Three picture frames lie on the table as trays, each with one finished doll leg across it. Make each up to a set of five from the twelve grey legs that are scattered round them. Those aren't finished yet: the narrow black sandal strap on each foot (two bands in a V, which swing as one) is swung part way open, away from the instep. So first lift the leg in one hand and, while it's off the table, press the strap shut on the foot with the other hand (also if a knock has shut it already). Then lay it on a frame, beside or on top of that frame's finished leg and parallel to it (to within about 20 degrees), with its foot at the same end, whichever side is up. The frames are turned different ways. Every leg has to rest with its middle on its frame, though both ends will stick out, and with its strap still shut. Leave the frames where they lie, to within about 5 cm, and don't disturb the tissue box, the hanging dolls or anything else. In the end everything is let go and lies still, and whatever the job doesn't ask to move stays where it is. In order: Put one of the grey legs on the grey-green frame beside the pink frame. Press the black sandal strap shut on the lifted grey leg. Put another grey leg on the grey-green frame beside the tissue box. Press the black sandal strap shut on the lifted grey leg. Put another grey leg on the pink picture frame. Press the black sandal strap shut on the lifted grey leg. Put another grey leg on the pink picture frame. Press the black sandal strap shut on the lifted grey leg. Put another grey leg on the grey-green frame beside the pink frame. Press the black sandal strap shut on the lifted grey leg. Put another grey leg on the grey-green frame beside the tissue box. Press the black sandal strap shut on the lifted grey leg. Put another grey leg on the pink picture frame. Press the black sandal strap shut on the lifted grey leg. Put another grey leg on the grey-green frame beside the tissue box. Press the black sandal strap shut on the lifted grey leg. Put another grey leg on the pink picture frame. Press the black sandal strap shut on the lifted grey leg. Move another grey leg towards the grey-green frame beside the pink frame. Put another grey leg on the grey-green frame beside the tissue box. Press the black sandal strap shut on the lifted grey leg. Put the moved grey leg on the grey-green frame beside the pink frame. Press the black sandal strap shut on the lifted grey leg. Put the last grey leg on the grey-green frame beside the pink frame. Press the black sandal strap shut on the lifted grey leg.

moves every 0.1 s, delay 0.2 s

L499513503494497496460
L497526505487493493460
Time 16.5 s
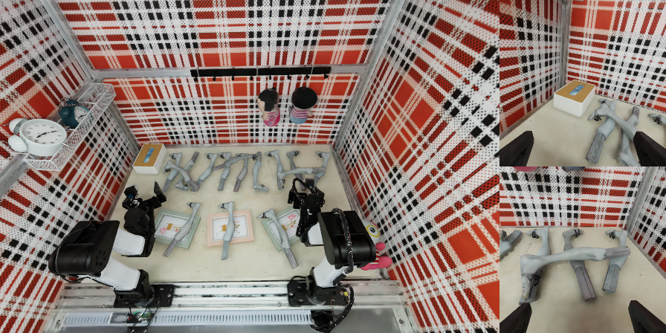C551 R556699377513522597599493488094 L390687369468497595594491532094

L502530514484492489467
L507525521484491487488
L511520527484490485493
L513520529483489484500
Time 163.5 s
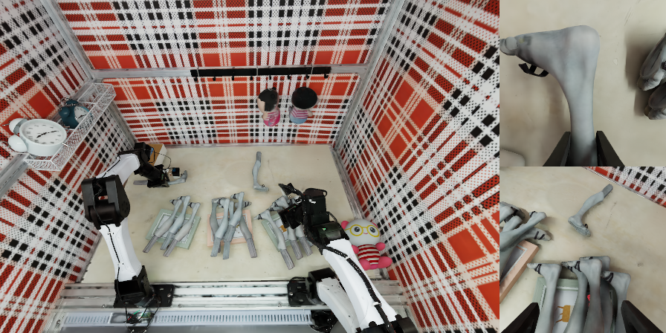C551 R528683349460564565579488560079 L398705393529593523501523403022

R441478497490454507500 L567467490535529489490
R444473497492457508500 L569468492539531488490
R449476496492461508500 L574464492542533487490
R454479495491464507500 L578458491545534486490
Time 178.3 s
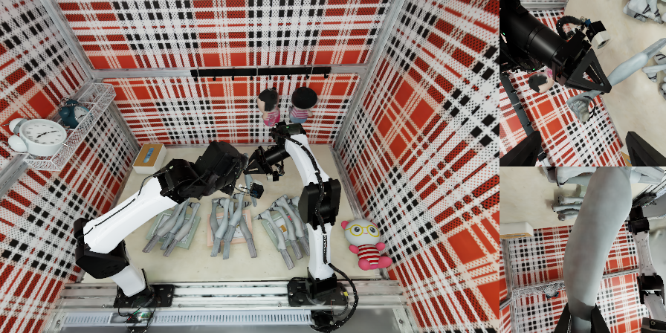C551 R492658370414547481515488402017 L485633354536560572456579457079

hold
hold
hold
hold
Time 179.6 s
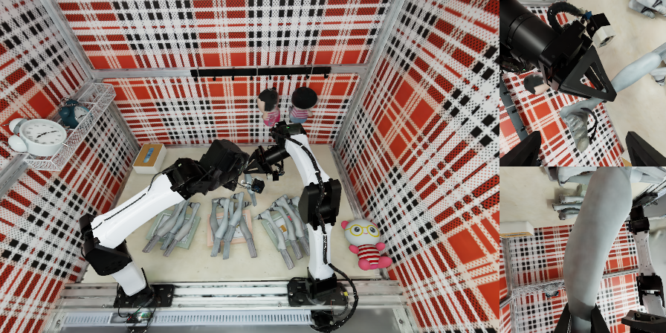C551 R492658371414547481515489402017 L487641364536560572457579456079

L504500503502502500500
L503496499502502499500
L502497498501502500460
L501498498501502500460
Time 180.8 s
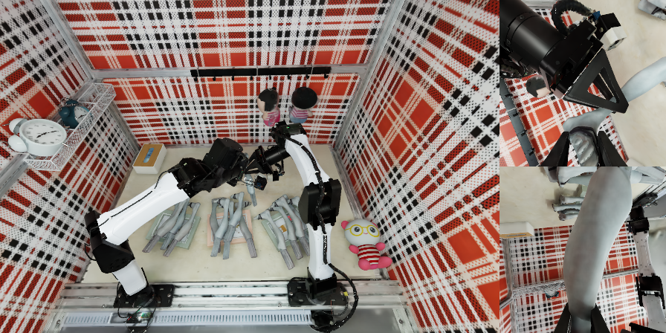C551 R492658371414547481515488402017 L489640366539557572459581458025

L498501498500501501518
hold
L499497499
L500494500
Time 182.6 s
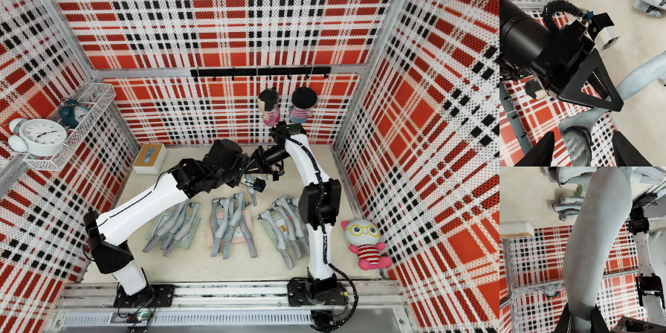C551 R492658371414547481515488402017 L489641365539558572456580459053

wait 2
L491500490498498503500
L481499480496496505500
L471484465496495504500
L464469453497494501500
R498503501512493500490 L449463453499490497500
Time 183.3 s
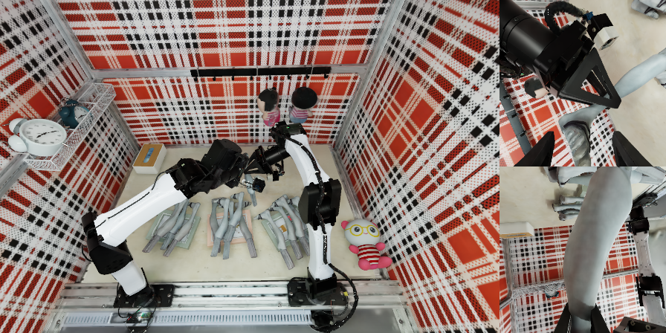C551 R492658371414547481515488402017 L487640361537560571456579457053

R495507502524486500490 L435467460498485494500
R489512502537478501490 L421493474496478495500
R482518501544472501490 L415518486493474497500
R474523500549466501490 L415542496489472500500
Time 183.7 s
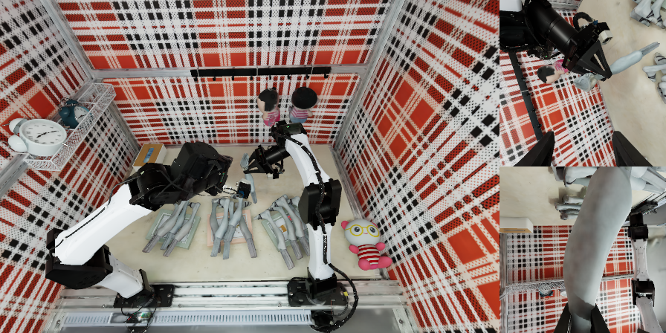C551 R492658371415550483523505403017 L471622346540553575471585456053

R471526501552463502490 L416547503489471500500
R471528504553461502490 L418544506489471498500
R471532506554460503490 L419541506490472497500
R471532508554458503490 L421538506490473496500
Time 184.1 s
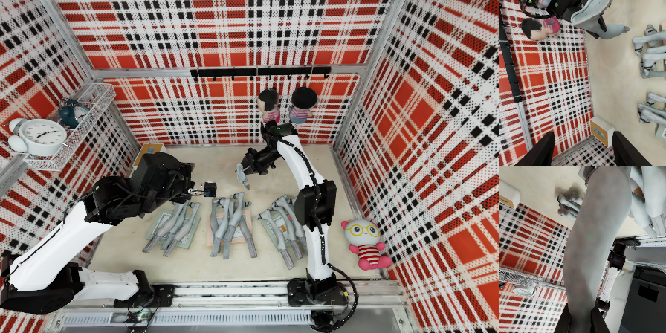C551 R484660367421558479552546428017 L444631345520558579490582443053

R470532507554457504490 L424538505490474495500
R469530507554456505490 L430537505490476495500
R469530505554455505490 L435537506490478495500
R469529506553454506490 L440534506491480494500
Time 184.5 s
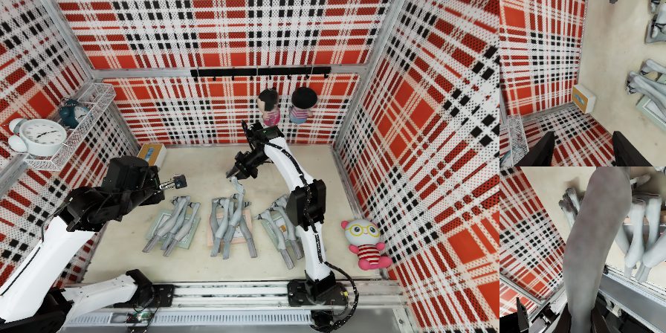C551 R475666365427565479569571483017 L416639346498562579516578439053

R468528507553453506490 L442533506492481495500
R467528507552452506490 L450529505493484496500
R466528505552452506490 L456527504493487497500
R466527504551451507490 L468523504493492498500
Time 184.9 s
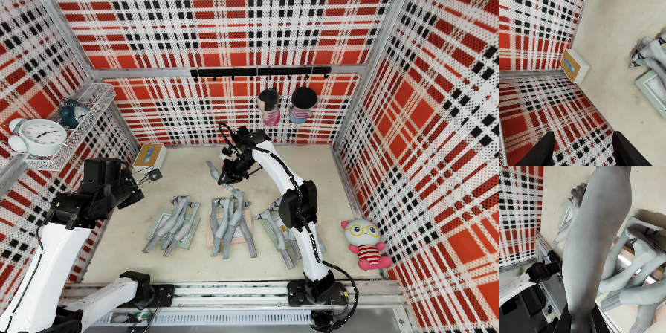C551 R467671363433571480558567546017 L395646347480566572538573443053

R466527503550451507490 L476522504493494498500
R465527504549450507490 L489520504493499499500
R464527504549450506490 L496518503494501500500
R463526503549449506490 L500516502494502500500
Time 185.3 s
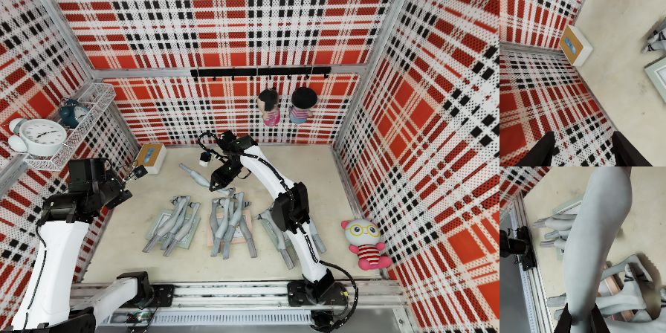C551 R459676360437576482521538590017 L386648347474568568547571447053

R463525501548448506490 L500516501495502501500
R462523500547448506490 L499516501494501501500
R462523500547448506490 L499516501494501501500
R462523498546448505490 L499513500495501501500
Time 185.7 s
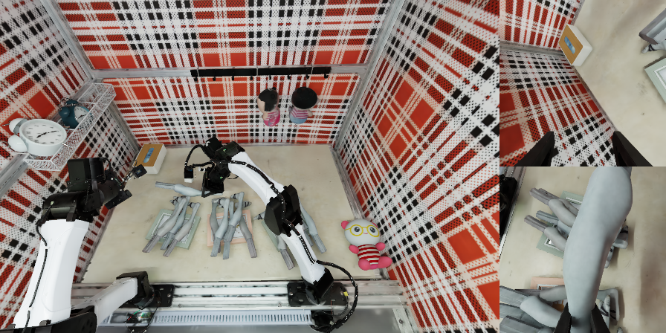C551 R449680358441579486471496596017 L386649347475569568547570446053

R462523497545448504490 L499509500497501500500
R460522496544450504490 L499505499
R459521496542452505490
R460527497535460504490
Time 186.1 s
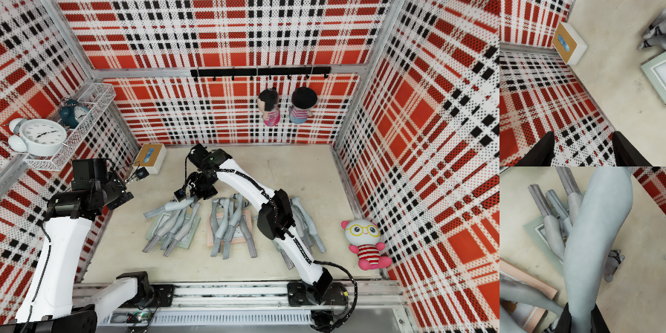C551 R440683354443582490431460561017 L385652347475571566546568443053

R460532499529467504490
R467543504519479502490
R474550508511488500490
R482549510505494499490
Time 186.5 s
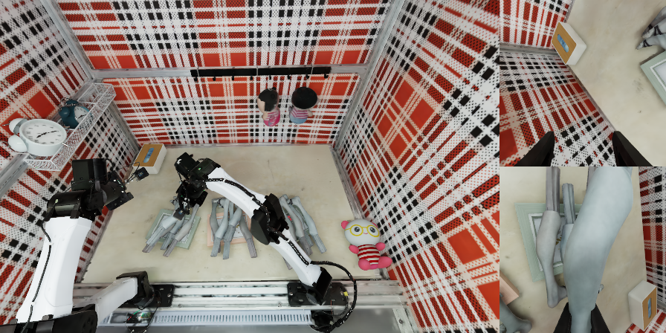C551 R430688351444582492418446519017 L386652347476571566546568443053

R487546509502497498490
R490537506
R492528505
R493522504
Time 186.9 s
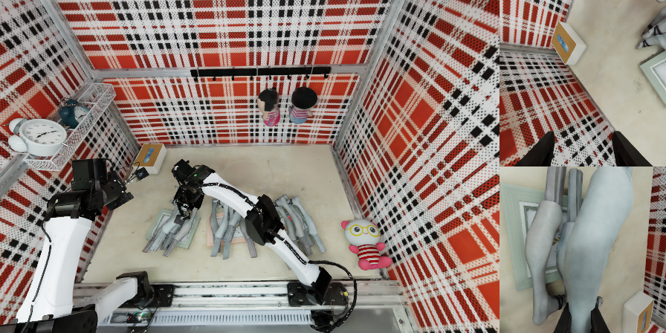C551 R427696352445583492417446514017 L386652347476571566546568443053

R494521503
R494522503
R495522503
R496521502
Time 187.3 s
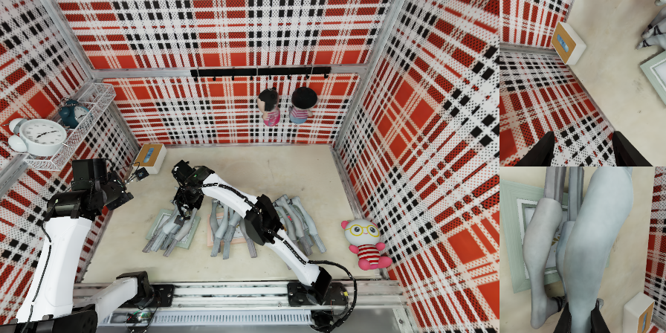C551 R427697353444582493418445513017 L386652347476571566546568443053

R498515501
R498506500
R498498499
R498496499
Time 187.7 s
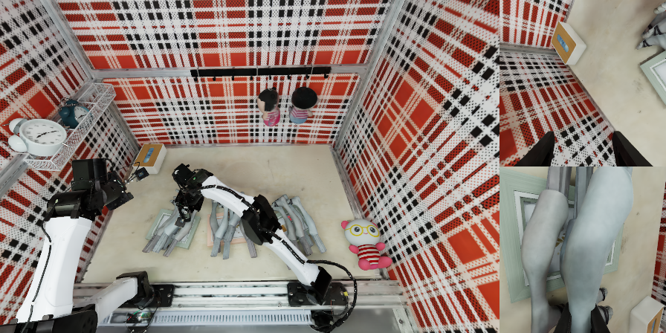C551 R426703354446584492416447513017 L386652347476571566546568443053

R499496499
R500497499
R500497499
R500497499
R500497499
R500497499
R500497500
R500497500
R500497500
R503511498500502497490 L508512497495500493500
R505525496499503493490 L515525495490500486500
R506525496499502493490 L517538493485499481506
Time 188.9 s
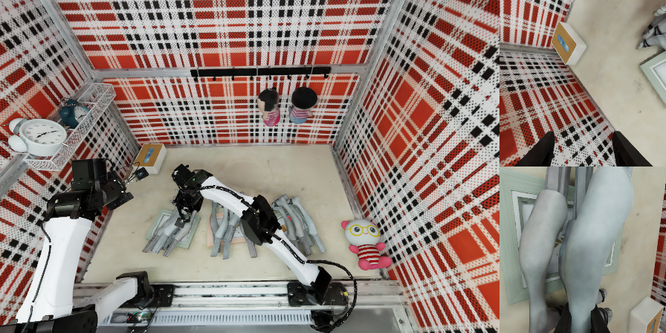C551 R426703353446584492416447513017 L386652347476571566546568443053

R505517497499502495490 L516548492481498480506
R504508501499502498490 L512544492482497483500
R504503504 L510535492485498487500
R502499504500502500515 L507521493490499491500
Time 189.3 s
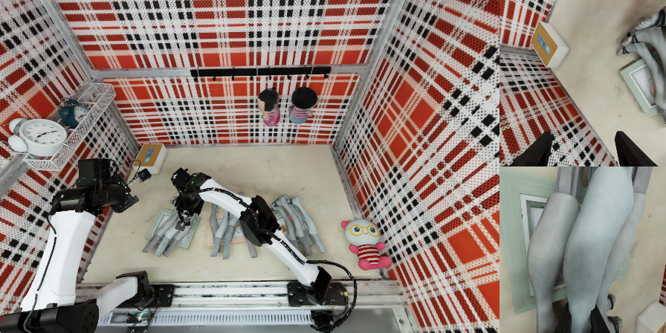C551 R427707352450586492414451513017 L389663347488582555557552436059

R502498505500502500515 L505513494494499495500
R502499504500502500513 L504508495495500497500
R502500504 L504507495496500497500
R502500504 L503506495496500498500
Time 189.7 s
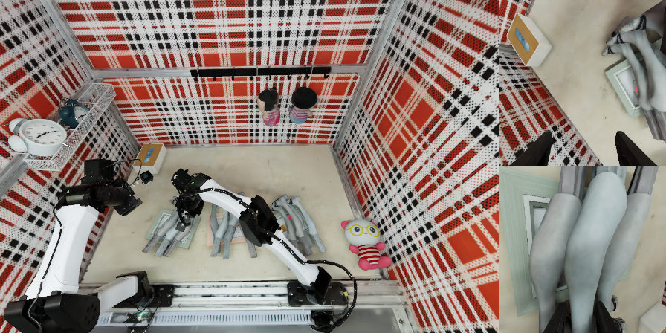C551 R427707352450586492414451513030 L390666346491586551560545434059

R503500504 L503506495496500498500
R511493501498501498500 L502505496496500499500
R520486498497501496500 L502504497497500499500
R529468499498502496530 L501502498
